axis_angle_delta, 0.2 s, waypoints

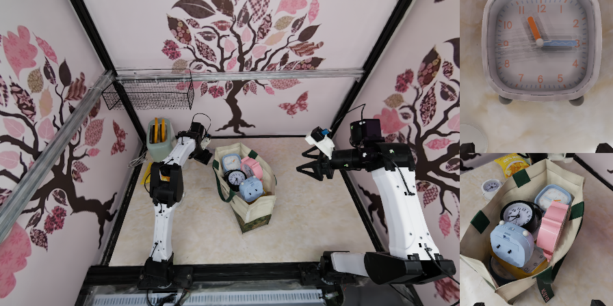R 267 -187 379, 38 73 -57, 86 -51 -7, 70. L 529 207 79, 31 -3 -95, -45 -88 -12, 80. Camera -116 60 891, 64 -1 -77, -2 -100 -1

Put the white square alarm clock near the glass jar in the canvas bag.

right position: 0.0 0.0 0.0; gripper: 7.0
left position: 1.5 -0.5 -2.4; rotation: -0.08 -0.95 0.30 1.6; gripper: 8.1
